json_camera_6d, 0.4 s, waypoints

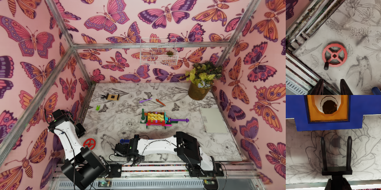R -39 390 783, 2 54 84, 100 0 -3, 11. L -383 252 748, -11 53 84, 70 -56 45, 28. Camera 885, -2 -63 -78
{"right": {"position": [-0.039, 0.390, 0.783], "rotation": [0.011, -0.841, 0.540, 1.000, -0.004, -0.026], "gripper": 0.011}, "left": {"position": [-0.383, 0.252, 0.748], "rotation": [-0.705, -0.636, 0.313, 0.700, -0.557, 0.446], "gripper": 0.028}}

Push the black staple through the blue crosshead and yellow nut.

{"right": {"position": [-0.043, 0.386, 0.780], "rotation": [0.005, -0.840, 0.543, 1.000, -0.001, -0.010], "gripper": 0.000}, "left": {"position": [-0.383, 0.252, 0.748], "rotation": [-0.705, -0.636, 0.313, 0.701, -0.557, 0.446], "gripper": 0.027}}
